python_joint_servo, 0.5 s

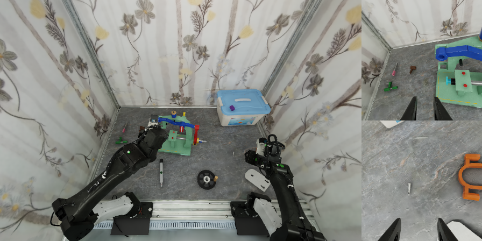R joints -14 48 34 -38 -11 8, 242 -334 126, 63 3 -78, -23 -94 -23, 45. L joints -45 61 69 -49 -44 -16, 275 197 320, 88 12 -46, 0 -97 -25, 22. Camera -126 60 897, 63 0 -78, 0 -100 0
right.servo_j([-0.240, 0.843, 0.591, -0.665, -0.185, 0.132])
right.gripper.move(0.045)
left.servo_j([-0.779, 1.068, 1.210, -0.851, -0.774, -0.271])
left.gripper.move(0.022)

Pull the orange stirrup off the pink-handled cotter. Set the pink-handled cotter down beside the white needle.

right.servo_j([-0.448, 0.989, 0.537, -0.570, -0.119, -0.074])
left.servo_j([-0.394, 1.037, 1.144, -0.846, -0.466, -0.047])
left.gripper.move(0.021)
